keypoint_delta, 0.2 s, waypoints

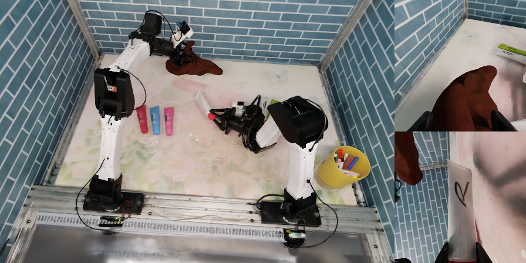R 76 769 540, -82 19 54, 8 97 -22, 27. L -12 640 745, 87 44 24, 28 -3 -96, 60. Camera 830, 2 86 51, 100 -2 0

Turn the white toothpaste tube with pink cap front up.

R503514489492478494490514478 L500499500493501528508499474
